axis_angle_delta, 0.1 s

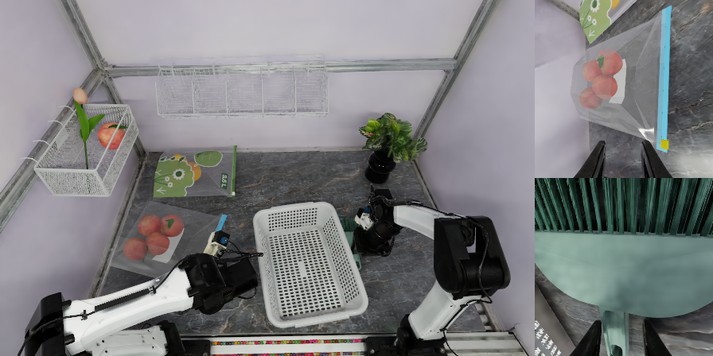R 276 -239 19, -2 29 -96, -4 -96 -29, 38. L 178 241 168, 65 41 -63, -15 -75 -64, 29. Camera -125 53 875, 64 -1 -77, -2 -100 -1

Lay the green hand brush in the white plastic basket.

right position: 0.5 0.5 -0.2; rotation: -0.06 -0.83 0.56 1.8; gripper: 3.8
left position: 0.0 0.0 0.0; gripper: 3.0
